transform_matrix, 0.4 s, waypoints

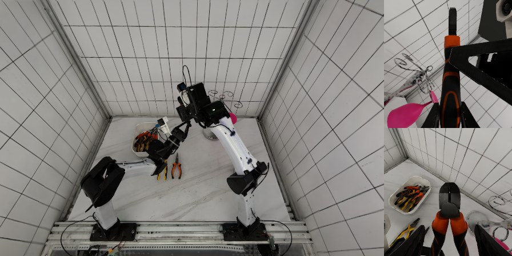R 438 -29 385, 73 36 -58, 52 -84 13, 66. L 395 -36 332, 69 -60 40, -61 -20 76, 24. Camera -116 -55 899, 65 0 -76, 0 -100 0
right matrix: 0.445 0.525 0.726 0.438 0.401 -0.841 0.363 -0.029 0.801 0.130 -0.585 0.385; gripper: 0.066
left matrix: 0.378 -0.612 0.695 0.395 0.774 -0.204 -0.600 -0.036 0.509 0.764 0.396 0.332; gripper: 0.024

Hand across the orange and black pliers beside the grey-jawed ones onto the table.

right matrix: 0.437 0.527 0.729 0.446 0.398 -0.840 0.369 -0.024 0.807 0.128 -0.577 0.380; gripper: 0.065
left matrix: 0.379 -0.612 0.694 0.395 0.774 -0.202 -0.600 -0.036 0.508 0.764 0.398 0.332; gripper: 0.000
